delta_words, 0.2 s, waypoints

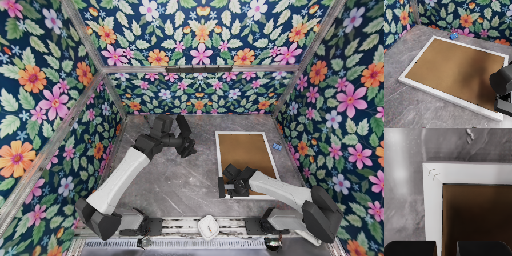R 261 867 251, 0 100 5, -1 -5 100, 0. L -7 610 378, 82 49 31, 36 -2 -93, 58. Camera 903, -1 78 63, 100 1 0

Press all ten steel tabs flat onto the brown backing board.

R left 9 up 19 away 12 tipaway 4 cw 4 tipleft 5 L right 0 tipaway 0
